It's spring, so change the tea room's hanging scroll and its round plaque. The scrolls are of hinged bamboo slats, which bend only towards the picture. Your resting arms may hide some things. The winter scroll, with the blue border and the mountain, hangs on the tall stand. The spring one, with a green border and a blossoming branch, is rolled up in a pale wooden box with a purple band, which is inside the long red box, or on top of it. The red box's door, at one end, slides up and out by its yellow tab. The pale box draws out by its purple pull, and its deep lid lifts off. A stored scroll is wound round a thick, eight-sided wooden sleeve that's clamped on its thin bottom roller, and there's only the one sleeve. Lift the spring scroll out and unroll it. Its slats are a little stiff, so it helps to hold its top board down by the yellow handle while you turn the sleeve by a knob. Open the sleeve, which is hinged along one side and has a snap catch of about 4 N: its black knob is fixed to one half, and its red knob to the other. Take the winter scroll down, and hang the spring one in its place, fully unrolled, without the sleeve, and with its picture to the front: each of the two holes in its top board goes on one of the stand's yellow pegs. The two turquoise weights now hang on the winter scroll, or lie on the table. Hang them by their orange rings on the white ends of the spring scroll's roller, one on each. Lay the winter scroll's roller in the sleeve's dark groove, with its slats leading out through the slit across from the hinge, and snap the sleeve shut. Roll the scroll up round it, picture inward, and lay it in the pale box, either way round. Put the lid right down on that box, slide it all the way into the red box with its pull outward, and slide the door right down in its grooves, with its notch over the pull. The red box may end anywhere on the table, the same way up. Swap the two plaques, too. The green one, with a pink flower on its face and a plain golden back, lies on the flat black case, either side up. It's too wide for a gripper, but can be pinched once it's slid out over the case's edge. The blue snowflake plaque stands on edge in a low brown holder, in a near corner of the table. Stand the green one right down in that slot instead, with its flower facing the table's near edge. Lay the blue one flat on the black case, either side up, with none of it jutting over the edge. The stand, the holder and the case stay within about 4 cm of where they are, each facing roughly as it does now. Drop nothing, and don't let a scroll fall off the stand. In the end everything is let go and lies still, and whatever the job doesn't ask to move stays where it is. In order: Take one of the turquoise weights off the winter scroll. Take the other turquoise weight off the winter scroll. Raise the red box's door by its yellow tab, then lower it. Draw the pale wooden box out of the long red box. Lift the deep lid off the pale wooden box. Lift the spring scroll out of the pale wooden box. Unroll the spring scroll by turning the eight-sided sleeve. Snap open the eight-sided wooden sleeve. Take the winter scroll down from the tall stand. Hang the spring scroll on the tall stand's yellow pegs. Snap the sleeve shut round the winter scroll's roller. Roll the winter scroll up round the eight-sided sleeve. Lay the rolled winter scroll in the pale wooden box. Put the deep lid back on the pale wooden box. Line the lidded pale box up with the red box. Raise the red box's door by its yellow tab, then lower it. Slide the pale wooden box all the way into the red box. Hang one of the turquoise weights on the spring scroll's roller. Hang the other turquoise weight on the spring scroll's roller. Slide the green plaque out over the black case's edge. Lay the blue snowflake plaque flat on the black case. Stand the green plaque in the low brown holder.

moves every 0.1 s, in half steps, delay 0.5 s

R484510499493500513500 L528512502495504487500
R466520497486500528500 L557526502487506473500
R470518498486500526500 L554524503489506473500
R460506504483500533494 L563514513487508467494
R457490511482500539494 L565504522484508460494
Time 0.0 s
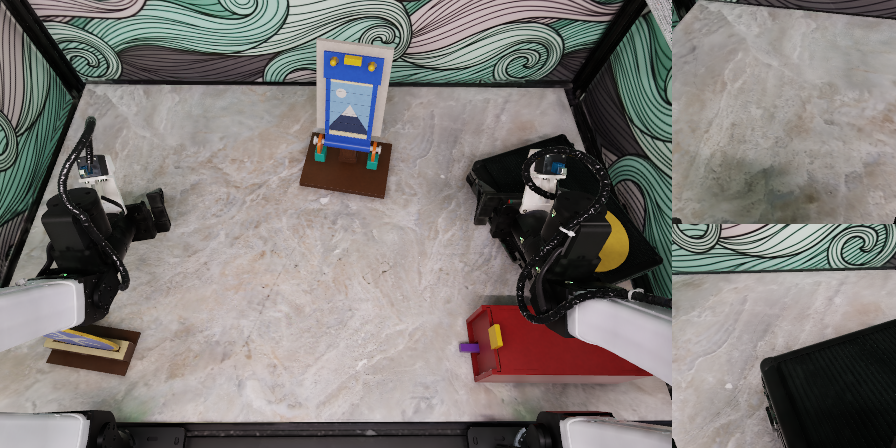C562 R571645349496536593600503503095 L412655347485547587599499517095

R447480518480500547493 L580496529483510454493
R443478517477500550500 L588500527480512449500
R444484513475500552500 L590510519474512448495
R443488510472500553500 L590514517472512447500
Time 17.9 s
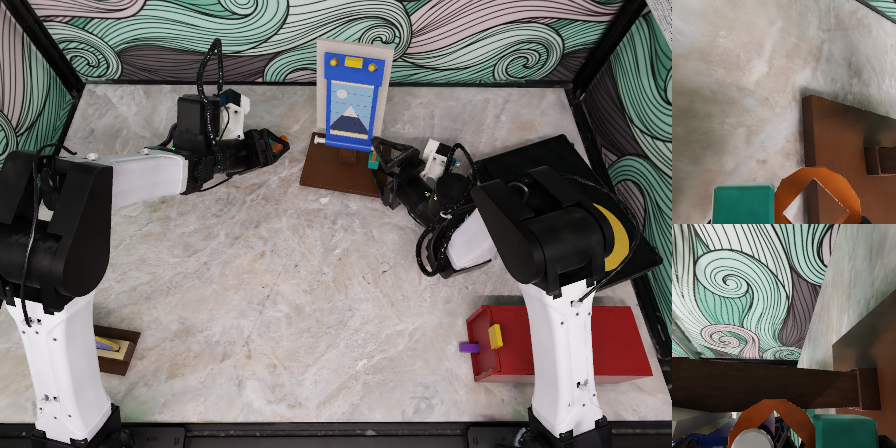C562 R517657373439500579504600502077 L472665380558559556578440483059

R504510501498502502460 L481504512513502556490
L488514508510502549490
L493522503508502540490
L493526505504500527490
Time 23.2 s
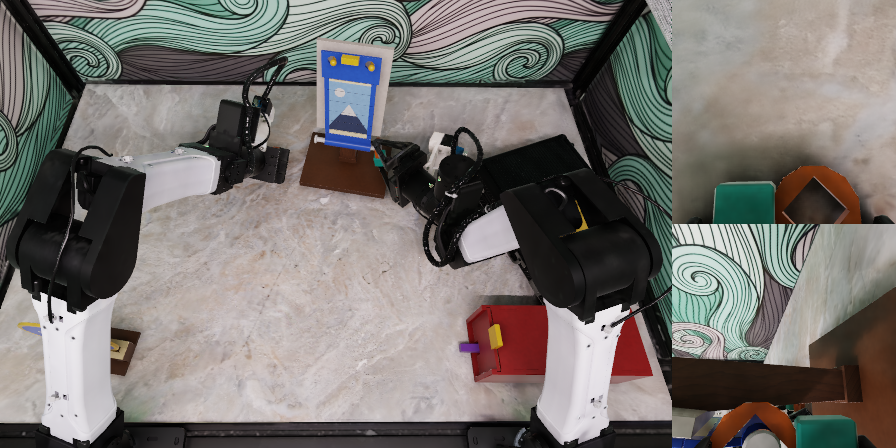C562 R519655373441517579522598496059 L466675383518575564596500473077

R515500499
R517500497
R517502497
R517506495
R519508496
R517508495
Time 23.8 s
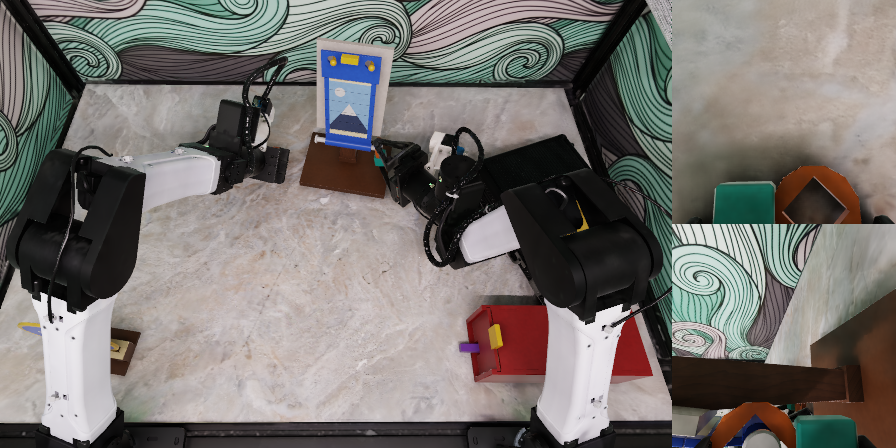C562 R520655373440516579521598496059 L466675383518575564596500473077

R511508498
R506508499
R502510498
R502510498
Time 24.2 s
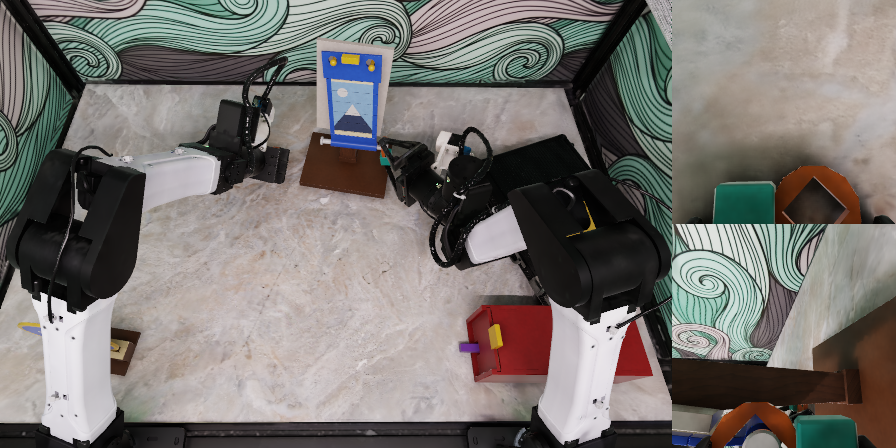C562 R523654372441515579521598497059 L466675383518575564596500473077

R502510498
R502512498
R502510498
R502510498
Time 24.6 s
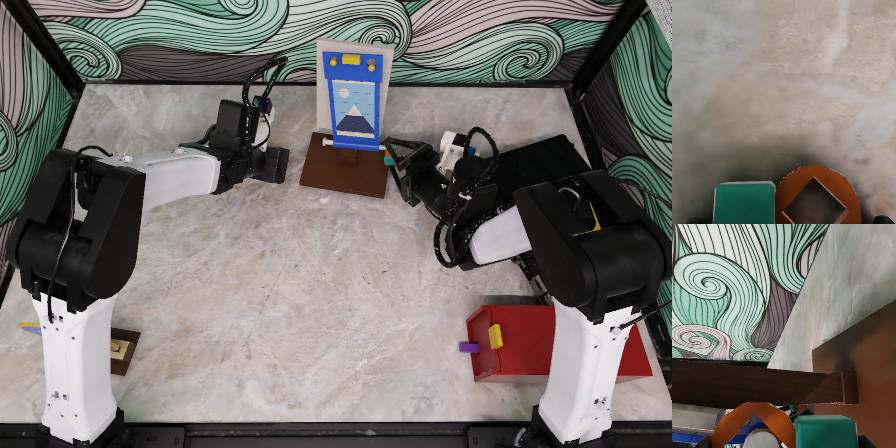C562 R524653372440514579521598498059 L466675383518575564596500473077

R502510500
R502508500
R502508500
R502508500
R502508500
R500508500
R500508500
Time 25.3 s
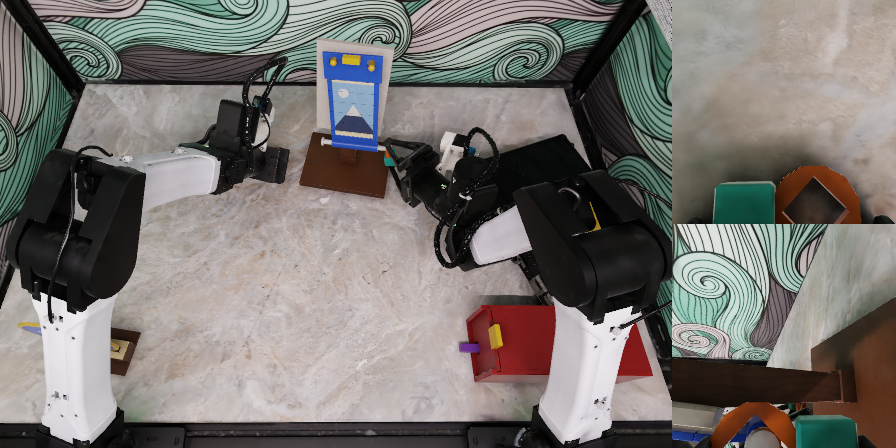C562 R524654372440515579521598498059 L466675383518575564596500473077

R500506500
R500504500
hold
hold
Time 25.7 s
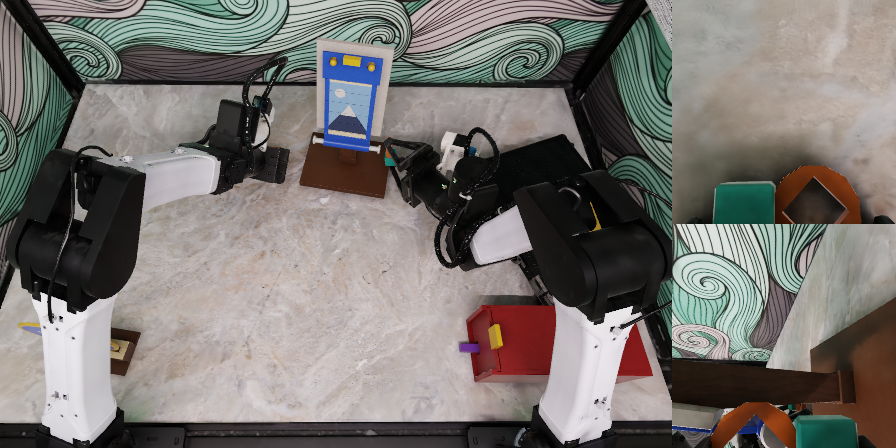C562 R524654372440515579521598497059 L466675383518575564596500473077

hold
hold
R524512495498502491490
R549522490496502481490
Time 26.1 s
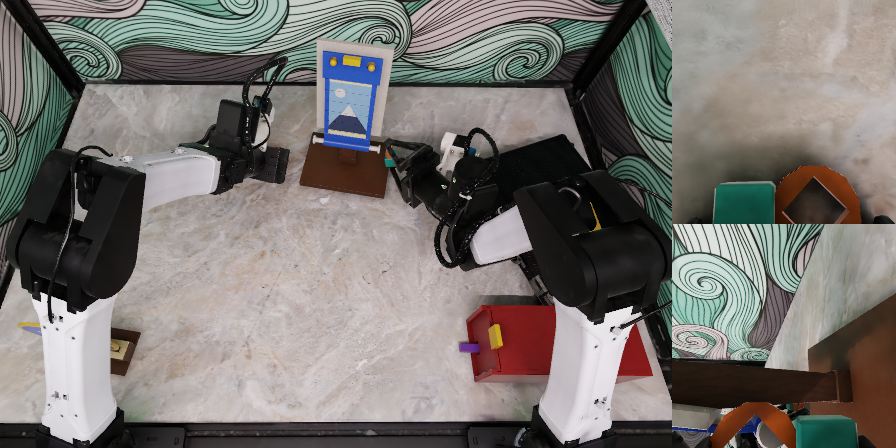C562 R524654372440516579521598497059 L466675383518575564596500473077

R557528492493502466490
R548522496491502455490
R529512500492500449490
R522514501489500447490
R523518507487502444490
R525518507488502442490
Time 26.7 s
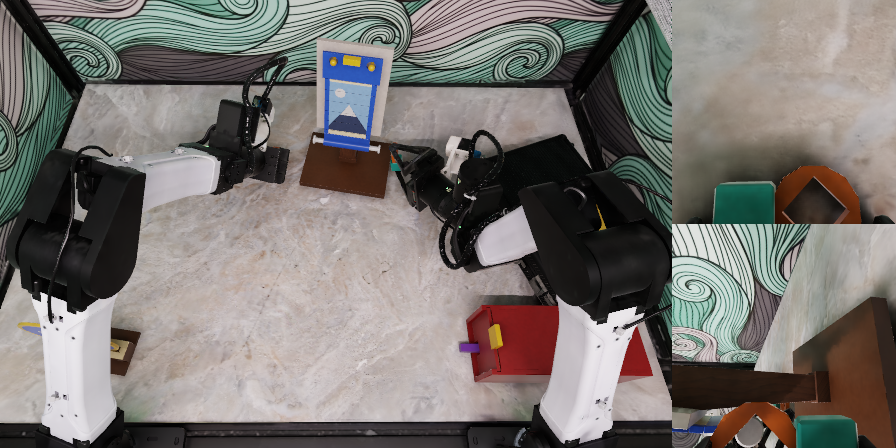C562 R531659371444523580528596493059 L466675383518575564596500473077

R527518508488504440490
R527516506486504440490
R527514506486504440490
R529510506488504440490
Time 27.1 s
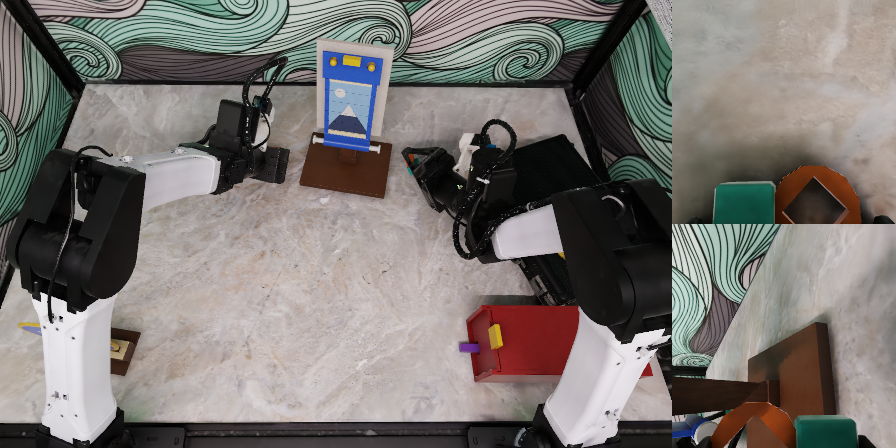C562 R536660371451539578550586489059 L466675383518575564596500473077

R531508507488504440490
R532508505488504440490
R531506507488506440490
R534508505488506440490
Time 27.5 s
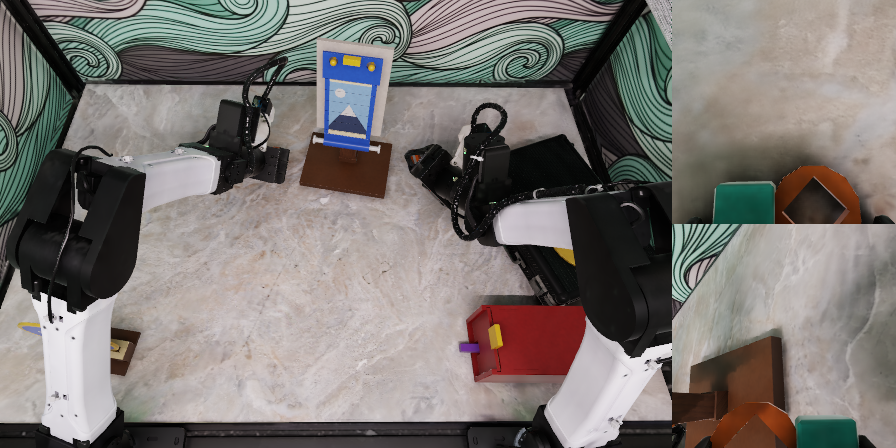C562 R539663372463554576569570484059 L466675383518575564596500473077

R534512505486506440490
R534520505485508437490
R525536505484508441490
R518546504482508447490
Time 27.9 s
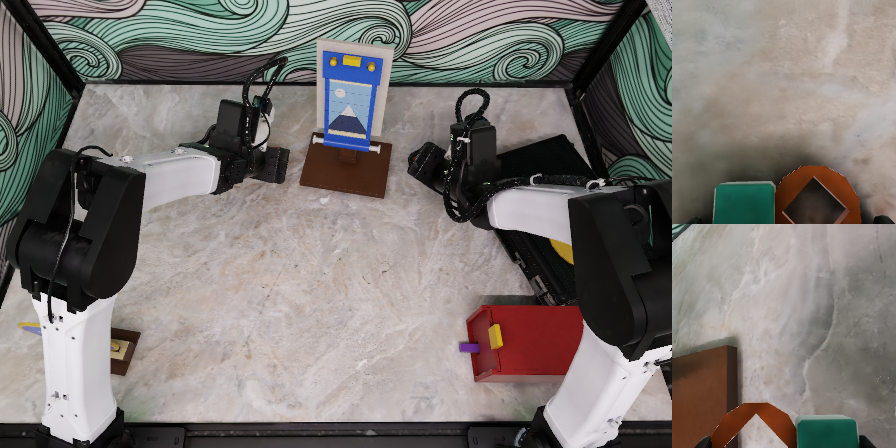C562 R542665373480566572586548480059 L466675383518575564596500473077

R512546501485508456490
R513538499490506469490
R513528499494506480490
R510524500498506489490
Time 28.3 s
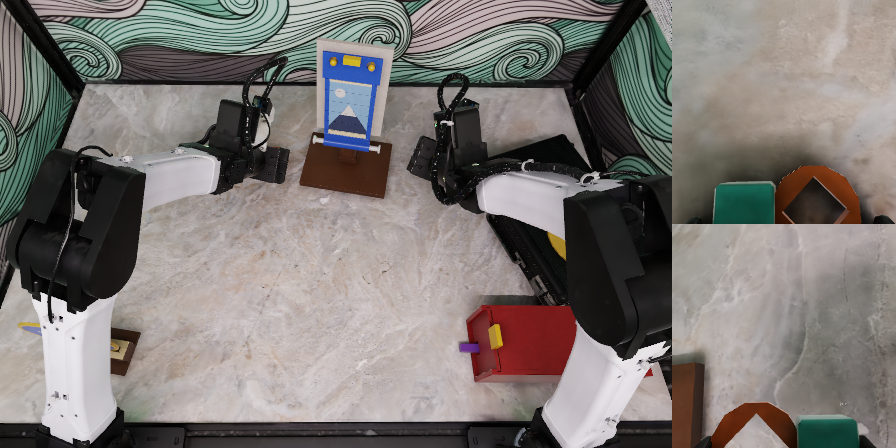C562 R545664376502571570595520477059 L466675383518575564596500473077

R508526502498504491490
R506530501499504494490
R504526503499504494490
R504520503499504496490
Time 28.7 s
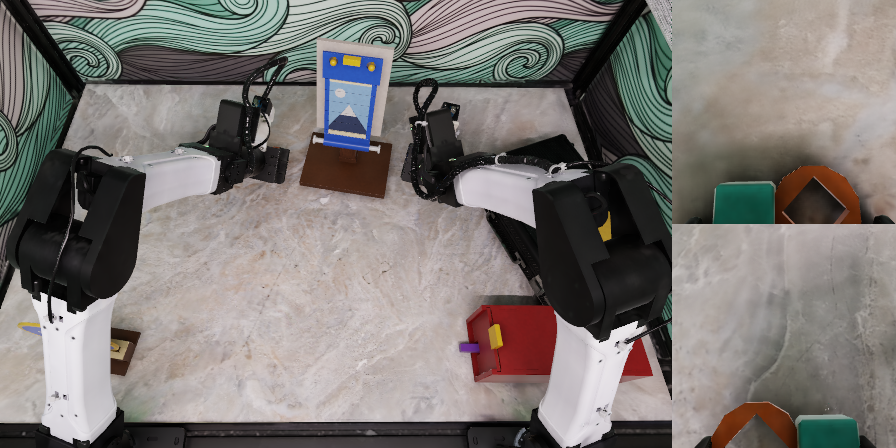C562 R546669376514574566597503476059 L466675383518575564596500473077

R504516501
R502514500
R502514500
R502514500501504496519
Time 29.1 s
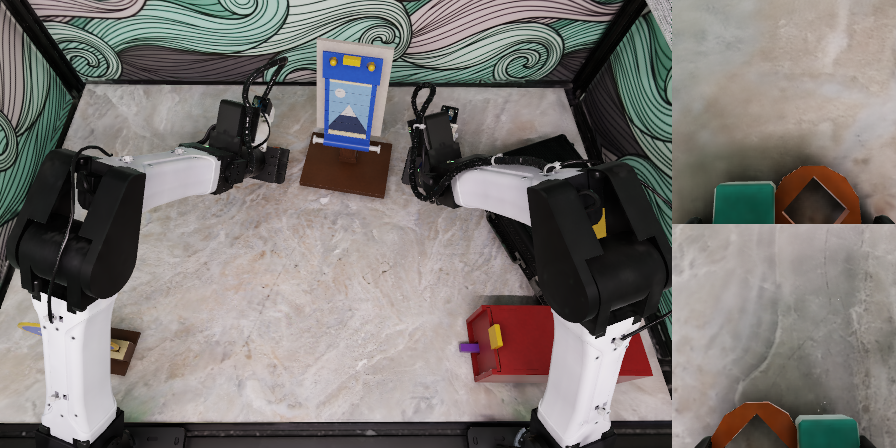C562 R547671376515574565597501476059 L466675383518575564596500473077

R502512500501504496519
R500506502500502498517
hold
hold
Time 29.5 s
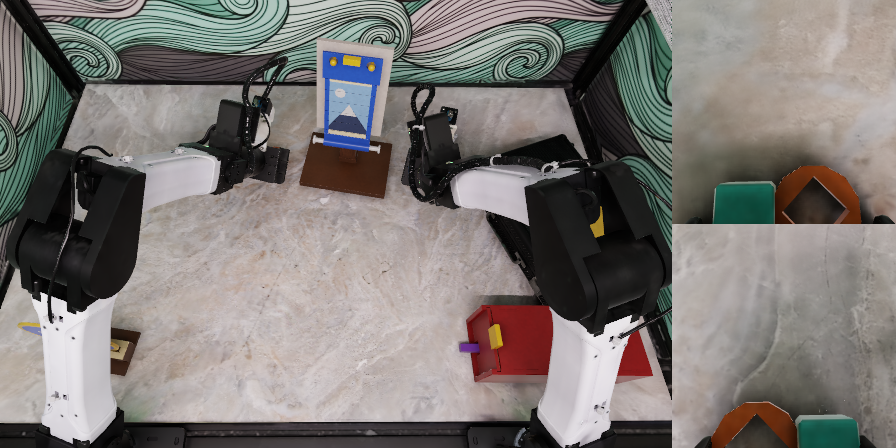C562 R547672376516574565597501476059 L466675383518575564596500473077

hold
R498498502
hold
hold
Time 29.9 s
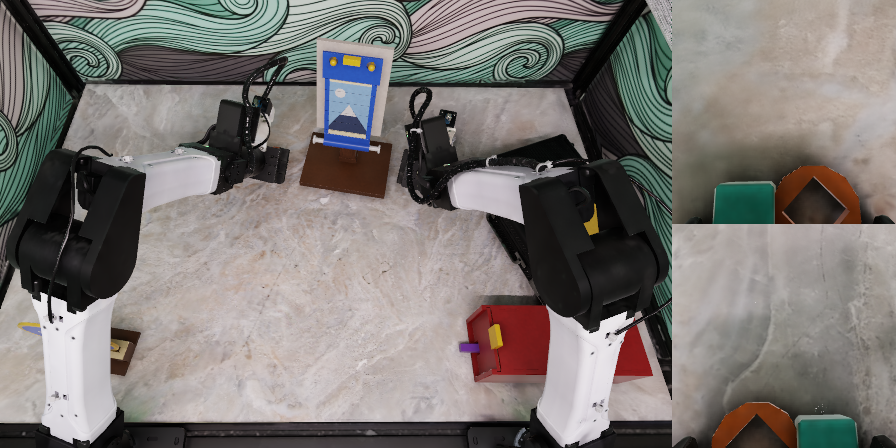C562 R547674376518574565597499475076 L466675383518575564596500473077

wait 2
R494480468 L501474478
R491462437 L501446457502502500500
R497452409495498503493 L519442439502510498494
R506440405493498503493 L543438440509518494494
R515442409491498504495 L564438450516524491500
R516464426489498502500 L558446469517522489500
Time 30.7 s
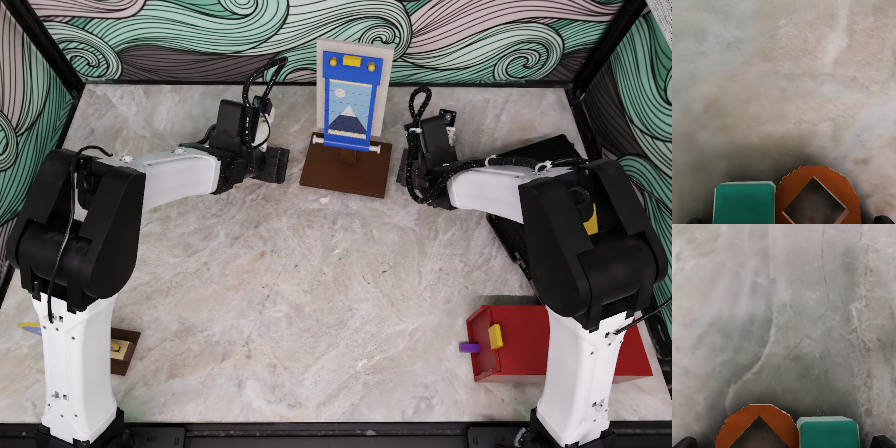C562 R547674376518574565597499475076 L466675383518575564596500473077

R516480415483494503491 L559446473519524488494
R513484407481492502491 L559444472524526485494
R516478395479490504495 L566444459524530485500
R512476415483492503500 L563442472524528485500
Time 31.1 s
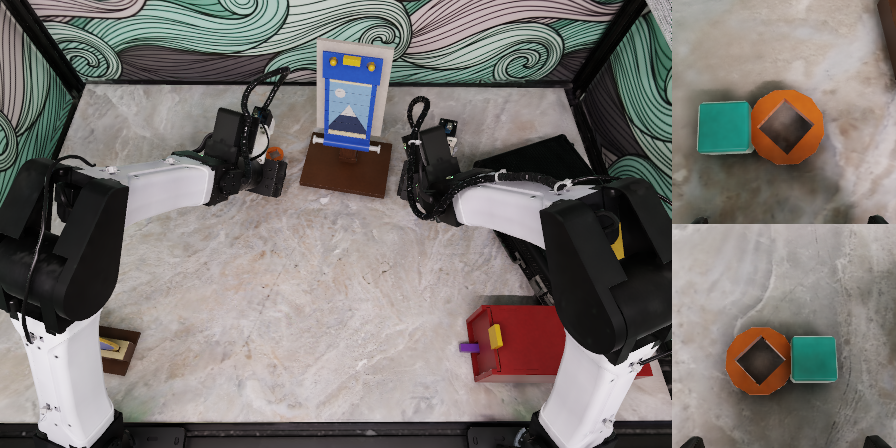C562 R546666364516575564597500476070 L468672370520579559595500468072

R510476414483492505491 L566438477524528483494
R511484406479490502491 L565440473526530483494
R517484389477490503495 L570444458524532483500
R513486407479492502500 L564444468524528483500
